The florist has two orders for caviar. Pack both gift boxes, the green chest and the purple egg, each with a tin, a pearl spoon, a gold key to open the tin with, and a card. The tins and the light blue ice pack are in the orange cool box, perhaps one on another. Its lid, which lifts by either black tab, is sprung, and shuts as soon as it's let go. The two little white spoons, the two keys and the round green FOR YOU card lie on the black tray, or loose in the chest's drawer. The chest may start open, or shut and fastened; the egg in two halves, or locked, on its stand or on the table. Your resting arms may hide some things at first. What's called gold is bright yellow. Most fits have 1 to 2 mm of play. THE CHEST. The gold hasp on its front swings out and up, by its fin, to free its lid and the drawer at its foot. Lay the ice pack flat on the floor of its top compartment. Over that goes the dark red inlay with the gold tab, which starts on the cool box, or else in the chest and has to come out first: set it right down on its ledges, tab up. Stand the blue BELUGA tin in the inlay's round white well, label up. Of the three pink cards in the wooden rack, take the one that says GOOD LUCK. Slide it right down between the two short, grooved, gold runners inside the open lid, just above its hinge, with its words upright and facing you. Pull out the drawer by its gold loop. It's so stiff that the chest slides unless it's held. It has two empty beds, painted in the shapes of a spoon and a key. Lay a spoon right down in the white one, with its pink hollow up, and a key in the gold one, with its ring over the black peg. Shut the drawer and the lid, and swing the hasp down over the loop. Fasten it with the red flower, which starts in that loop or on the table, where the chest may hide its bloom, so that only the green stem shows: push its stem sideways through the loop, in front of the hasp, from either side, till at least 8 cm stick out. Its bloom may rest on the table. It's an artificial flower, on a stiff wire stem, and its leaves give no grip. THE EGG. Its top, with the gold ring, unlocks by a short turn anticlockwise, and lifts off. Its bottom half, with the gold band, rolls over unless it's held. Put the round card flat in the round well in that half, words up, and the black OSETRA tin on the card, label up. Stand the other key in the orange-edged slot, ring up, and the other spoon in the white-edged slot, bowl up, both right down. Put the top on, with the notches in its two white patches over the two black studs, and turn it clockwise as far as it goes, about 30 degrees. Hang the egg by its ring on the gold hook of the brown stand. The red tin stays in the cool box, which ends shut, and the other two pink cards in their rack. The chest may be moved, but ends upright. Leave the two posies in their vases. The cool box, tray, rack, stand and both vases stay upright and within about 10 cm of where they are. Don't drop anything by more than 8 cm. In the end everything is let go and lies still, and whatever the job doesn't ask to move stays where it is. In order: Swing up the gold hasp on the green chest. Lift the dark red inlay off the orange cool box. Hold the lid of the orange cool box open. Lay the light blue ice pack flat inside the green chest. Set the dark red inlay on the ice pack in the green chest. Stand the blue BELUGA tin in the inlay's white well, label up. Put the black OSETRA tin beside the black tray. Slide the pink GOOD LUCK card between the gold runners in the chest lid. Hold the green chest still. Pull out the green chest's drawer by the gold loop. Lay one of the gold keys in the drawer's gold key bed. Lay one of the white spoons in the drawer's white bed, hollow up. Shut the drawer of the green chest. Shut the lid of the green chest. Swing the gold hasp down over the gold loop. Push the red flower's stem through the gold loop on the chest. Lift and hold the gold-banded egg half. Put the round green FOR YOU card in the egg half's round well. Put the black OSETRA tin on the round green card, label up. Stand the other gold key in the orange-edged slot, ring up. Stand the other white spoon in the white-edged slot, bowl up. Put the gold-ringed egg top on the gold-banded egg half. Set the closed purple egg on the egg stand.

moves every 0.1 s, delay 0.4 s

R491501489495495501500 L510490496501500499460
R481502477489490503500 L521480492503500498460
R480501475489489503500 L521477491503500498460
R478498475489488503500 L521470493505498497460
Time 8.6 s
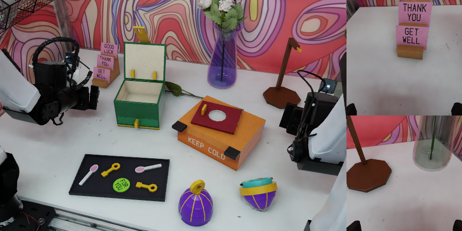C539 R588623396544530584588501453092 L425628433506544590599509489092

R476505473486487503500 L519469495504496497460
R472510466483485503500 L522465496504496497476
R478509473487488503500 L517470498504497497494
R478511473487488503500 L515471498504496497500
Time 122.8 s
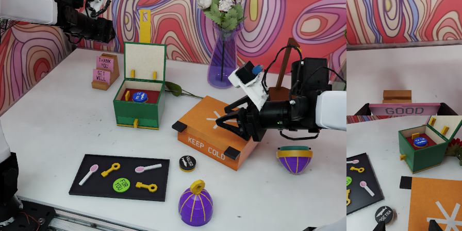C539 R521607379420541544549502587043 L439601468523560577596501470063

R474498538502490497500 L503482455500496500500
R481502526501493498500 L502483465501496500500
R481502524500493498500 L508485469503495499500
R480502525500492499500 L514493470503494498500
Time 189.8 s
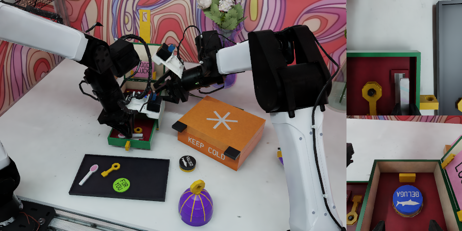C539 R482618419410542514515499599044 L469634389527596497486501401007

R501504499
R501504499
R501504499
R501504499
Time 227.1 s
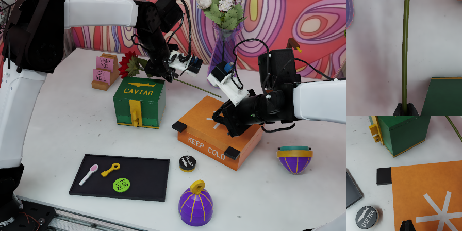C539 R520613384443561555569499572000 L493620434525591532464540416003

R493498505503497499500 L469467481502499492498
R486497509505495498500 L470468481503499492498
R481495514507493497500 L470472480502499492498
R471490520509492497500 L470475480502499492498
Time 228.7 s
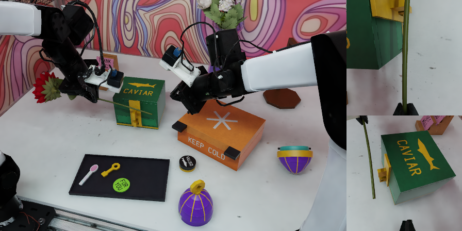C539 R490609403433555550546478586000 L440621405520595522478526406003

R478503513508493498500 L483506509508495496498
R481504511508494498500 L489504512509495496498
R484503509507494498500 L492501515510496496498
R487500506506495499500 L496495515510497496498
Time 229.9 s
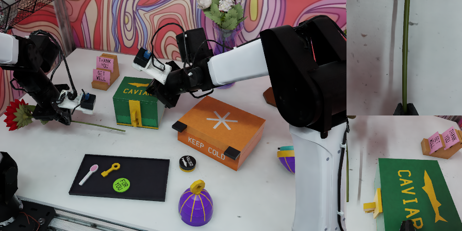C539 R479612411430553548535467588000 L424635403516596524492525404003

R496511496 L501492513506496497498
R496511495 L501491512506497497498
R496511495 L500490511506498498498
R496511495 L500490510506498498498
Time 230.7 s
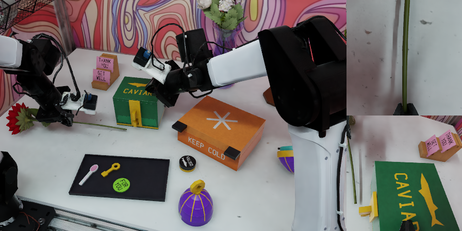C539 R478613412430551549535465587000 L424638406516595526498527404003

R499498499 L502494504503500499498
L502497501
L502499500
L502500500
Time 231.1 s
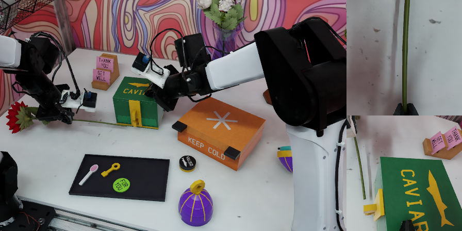C539 R478615411429552548534466588000 L423636408516594530500530405003

hold
L502500499
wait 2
L503502500500502497498
L505504501500502495498
L507506502500504494498
L506509501499504494498
L503510499498503496498
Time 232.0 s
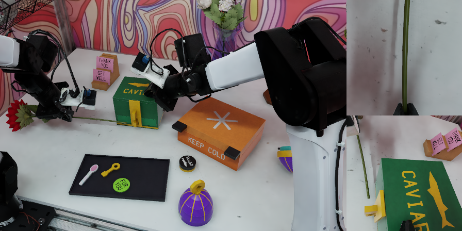C539 R477615411429552547534466588000 L424635408517594531500531405003

L501510498498502498498
L499508498
L498507497
L498508497
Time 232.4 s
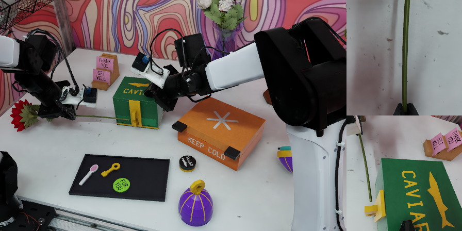C539 R477615411429552547534466588000 L426635409524592531500532405003

L498508497
L498507497
L499504498
hold
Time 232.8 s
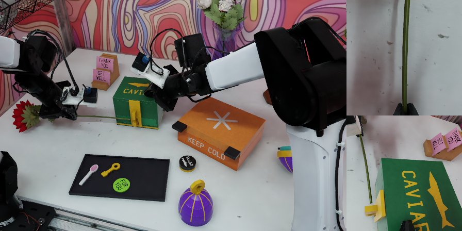C539 R477615411429552547534466588000 L427635409525592531500532405003

hold
hold
R499502500 L503501500500500498498
R499505500 L507502500500500497498
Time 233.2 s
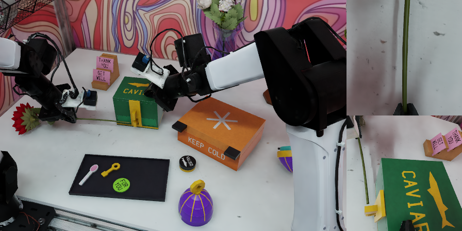C539 R477615411429552547534466588000 L426637409525592530499531405003

R499509499 L508502500
R498511499 L508502500
R498508500 L508500500
R498507500 L509500500
R499507500 L511500499
R499507500 L511500499
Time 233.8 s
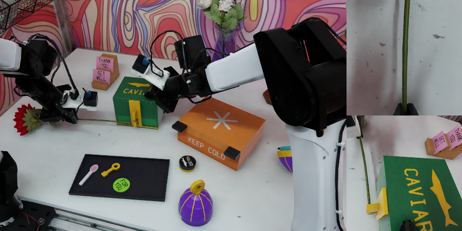C539 R477616410429552547534466588000 L427638409526592530499531405003

R499508500 L512501500501499500498
R499507500 L514501500503499500498
R500507500 L516501500503499499498
R500507501 L516499499503500499498
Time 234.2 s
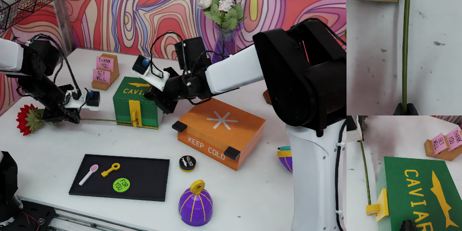C539 R477616410428551548534465588000 L429638409527591530499532405003

R501507501 L512498499503499500498
R501507500 L511498499503499500498
R502507500498501498500 L510498498503499500498
R502507499497501498500 L507497499
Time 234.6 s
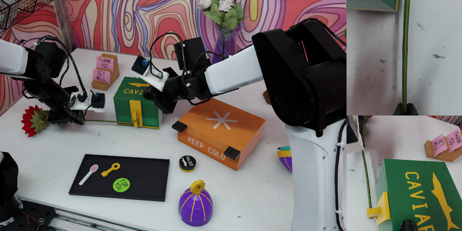C539 R477616410428551548533465588000 L433639409527591532499533406003

R502506499497501498500 L504496499
R502506499497501498500 L502496499
R502506499498501498500 L501496499
R502506499498501498500 L501496499
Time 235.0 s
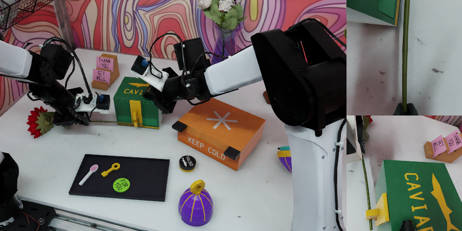C539 R476616410428550548533465587000 L436639408528590533499535406003

R502506499 L501495500
R501506499 L500496500
R501506499 L500498500
R501506499
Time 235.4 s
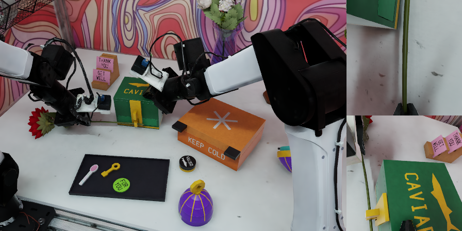C539 R476616410428550548533465587000 L436639408528590534499535406003

R501506499
R501506499
R501505499
R501506499 L506499501502500500498
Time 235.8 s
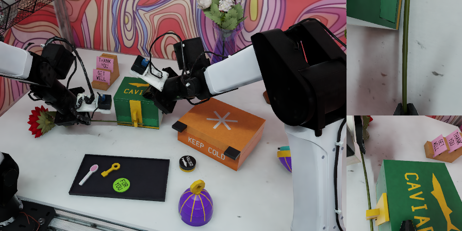C539 R476616411428551548533465588000 L436638408527590535499537407003

R501506499 L512499501504499500498
R501506499 L517500501506499499498
R501506499 L518500501506499499498
R501506499 L519501501505499499498
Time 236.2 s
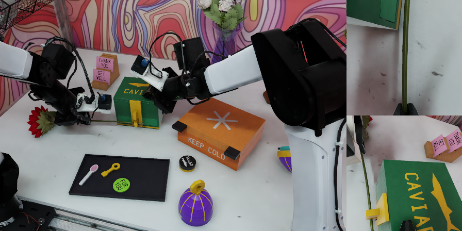C539 R476616411428551548533465588000 L436638408527590535500536407003

R501506498 L519501501503499499498
R501506499 L519501502
R501506499 L520502502
R501506499 L522503502
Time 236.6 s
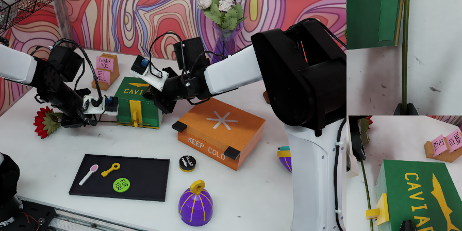C539 R476616411428551548533465588000 L442638407527588540500541409003

R501506499 L520502502
R501506499 L517502503
R501506499 L512501503
R501506499 L512501503
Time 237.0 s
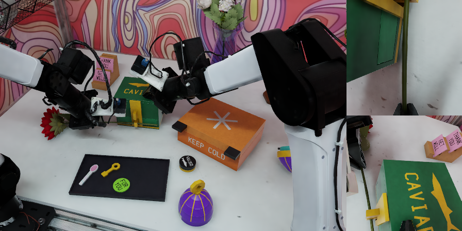C539 R476616411428551548533465588000 L448639407526587542501543410003

R501506499 L512501503
R502506499 L514501502
R501505499 L514502502499502499498
R501506499 L512502502
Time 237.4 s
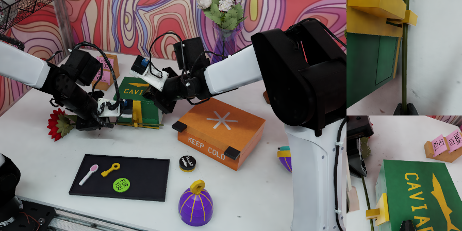C539 R476616411428551548533465588000 L450639407526587542502543410003

R501506498 L510502502
R501506499 L508501502
R502506499 L507501502
R501506499 L507501502
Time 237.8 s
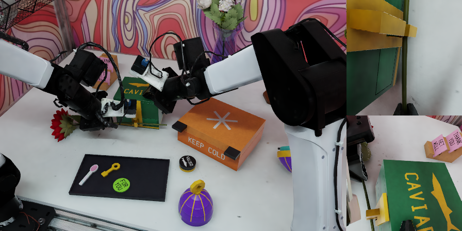C539 R476616411428551548533465588000 L452639407526587542502543410003

R501506499 L507501502
R501506499 L505501502
R501506499 L503500502
R501505499
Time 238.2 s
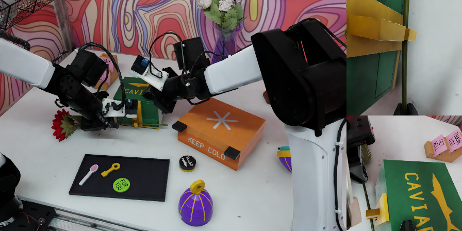C539 R476616411428551548533465588000 L453639407526587542502543410003

R501506498
R501506499
R501505499
R502506499 L500500501501500500514
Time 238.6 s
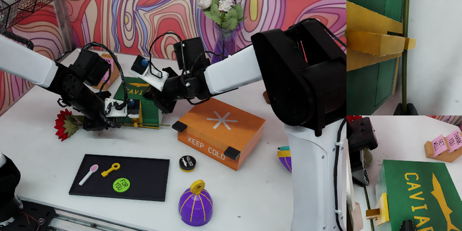C539 R476616411428551548533465588000 L455640407528587541501542409003

R501506499 L500500501501500500509
R501505499 L499500501500500500506
R501505499
R501506499
R501506499
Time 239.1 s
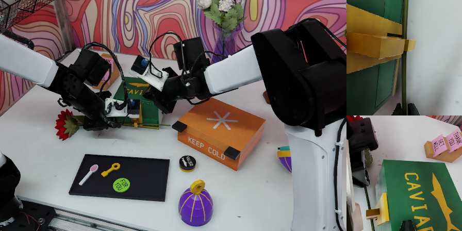C539 R476616411428551548533465588000 L455639407528587540500542409013

R501506499
R501506498 L499500500
R501507497
R506499495498500498500 L496495494
R511492493498499498500 L494490488500499501500
R515483492 L491485483
R519475490 L487484479499498502500
R528475487497502502540 L489488469493492503540
R537475487497505506540 L490494460487486505540
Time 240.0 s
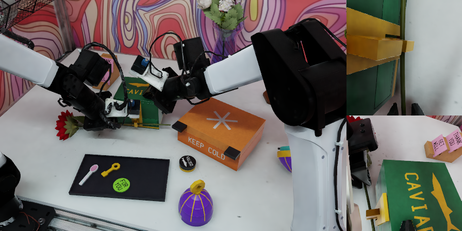C539 R477616410428551547533465588000 L455638406529587541500543410012

R544476486498507509540 L492496459484483506526
R543469487501507512540 L492493465485482506506
R537459490505507514540 L492490472488482505500
R535454492507506515525 L492490472489482505500
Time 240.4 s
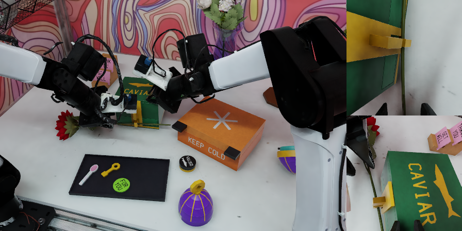C539 R486619406433559545536473589042 L455633398527589537502538408052

R534454493508506515510 L492490471489482505500
R534457493509506515500 L492490472489483504500
R534459492509507515500 L493489472489483504500
R534461491509507514500 L493489472489483504500
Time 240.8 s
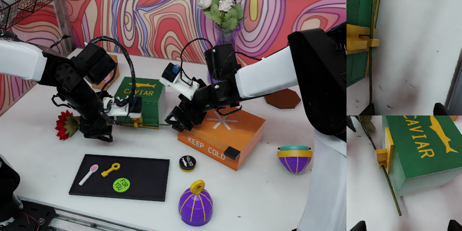C539 R499620400435560546546482587088 L455631390520593530512528405056

R533460491509506514500 L494489472490484505500
R534461491510506513500 L493489472490484505500
R535462491510506513500 L493490472489484505500
R534464490510506512500 L493491472489484506500
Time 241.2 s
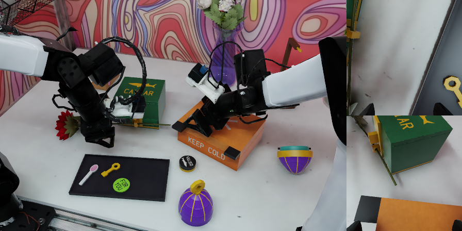C539 R515619395436557552558491581091 L457628381514597521524517404056

R534466489510506511500 L494492472489484506500
R534468487509505511500 L495493471488485506500
R533470486509505510500 L494493472488485506500
R534472485508505510500 L492495479491489505500
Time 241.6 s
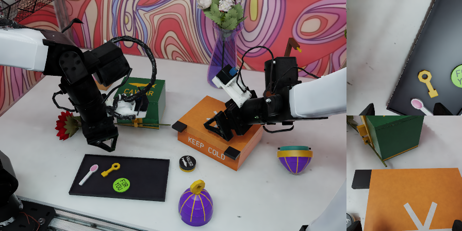C539 R527618391438554557567498574091 L457625375511598515534510407056

R533474483508504509500 L491498487494492504500
R532475483508504508500 L490500492497495504500
R532477482508504507500 L492500495498496503500
R531479480508504507500 L492500496498497503500
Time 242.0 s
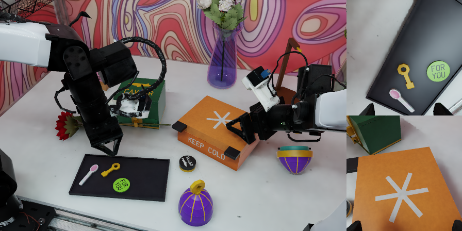C539 R542617386442550564576506564091 L459622367508599506544502410056

R531481480508504507500 L493500496499498503500
R530483479508504506500 L494500497499499503500
R529485478508504506500 L496499498
R528487478508504506500 L497499500
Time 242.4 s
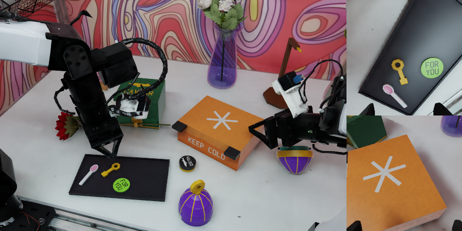C539 R554617381446548569582514555091 L458622366507600505547501412056

R526492477507504506500
R524498476506505506500
R523499477506505506500
R517501478507505505500
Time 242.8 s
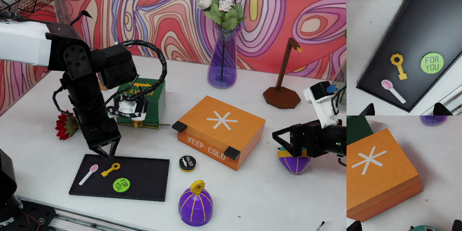C539 R566618374451546574587522544091 L456623365504600503548501412056

R510501482508504504500
R505500485508503503500
R503496491509501501500
R502494494509501500500
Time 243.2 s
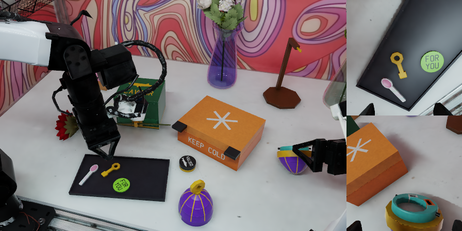C539 R575623365455545577589533533091 L456622365504600503548501412056

R501494496509501499500
R500494496509502500500
R501493497508502500500
R502492498509502499500
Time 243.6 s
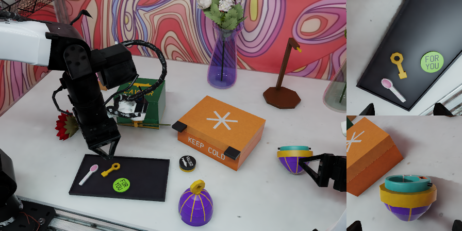C539 R577628360455545577588538529091 L456622365504600503548501412056

R503492499509502498500
R503493499509502498500
R504492500509502498500
R505489503510501497500
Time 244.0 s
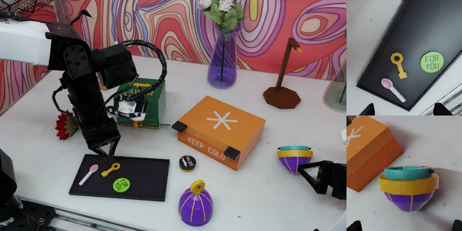C539 R576631357455544578587541526091 L456622365504600503548501412056

R505487504510500496500
R505486505510500496500
R505485505510500496500
R505485505510501496500
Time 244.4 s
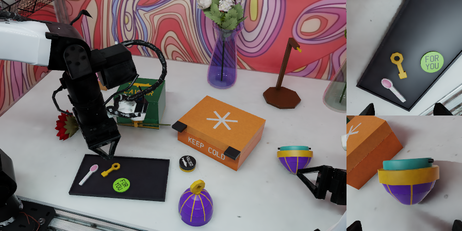C539 R575633356456544578586544524091 L456622365504600503548501412056

R505486505509501496500
R504489504507500496500
R502493503504500498500
R501497501
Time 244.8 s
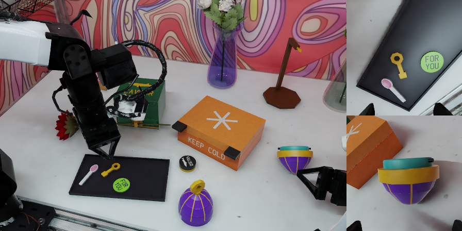C539 R575632356456542579587543526091 L456622365504600503548501412056

hold
hold
hold
hold
